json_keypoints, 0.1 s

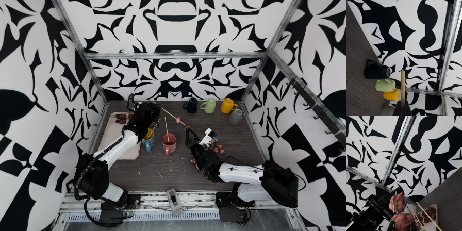R 277 -53 272, 93 32 16, 28 -41 -87, 17. L 444 107 280, 91 -33 -26, 21 -18 96, 3. Camera -128 41 909, 62 -2 -78, -2 -100 1
{"right": {"points": [165.2, -91.8, 253.4, 272.2, -46.0, 287.9, 282.6, -60.9, 256.2]}, "left": {"points": [335.7, 146.8, 311.6, 446.8, 104.8, 291.3, 442.1, 108.9, 269.5]}}

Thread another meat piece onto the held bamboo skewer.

{"right": {"points": [164.8, -90.0, 261.9, 271.5, -45.8, 298.6, 281.7, -58.7, 269.2]}, "left": {"points": [335.7, 146.8, 311.6, 446.5, 105.0, 289.9, 442.3, 108.7, 270.7]}}
